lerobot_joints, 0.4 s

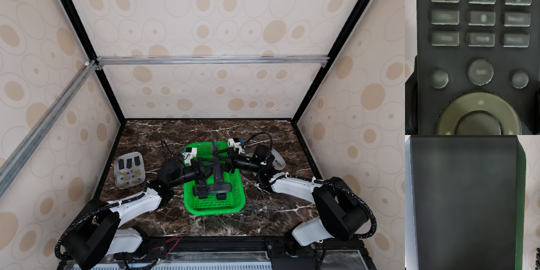R joints 30 86 38 48 -46 89, 289 1 248, 24 97 0, 0 0 -100, 48. L joints -36 74 28 45 34 -89, 248 8 248, 35 -94 -1, 0 -1 100, 48. Camera -129 65 881, 65 -1 -76, -1 -100 1
{"right_j1.pos": 30.1, "right_j2.pos": 86.3, "right_j3.pos": 38.1, "right_j4.pos": 48.1, "right_j5.pos": -45.8, "right_j6.pos": 89.3, "right_grip.pos": 51, "left_j1.pos": -36.1, "left_j2.pos": 74.3, "left_j3.pos": 28.4, "left_j4.pos": 44.9, "left_j5.pos": 33.6, "left_j6.pos": -89.3, "left_grip.pos": 51}

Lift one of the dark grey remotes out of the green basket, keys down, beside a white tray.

{"right_j1.pos": 30.2, "right_j2.pos": 86.0, "right_j3.pos": 38.1, "right_j4.pos": 47.8, "right_j5.pos": -45.7, "right_j6.pos": 89.3, "right_grip.pos": 3, "left_j1.pos": -36.1, "left_j2.pos": 74.7, "left_j3.pos": 28.1, "left_j4.pos": 46.3, "left_j5.pos": 33.6, "left_j6.pos": -89.7, "left_grip.pos": 80}
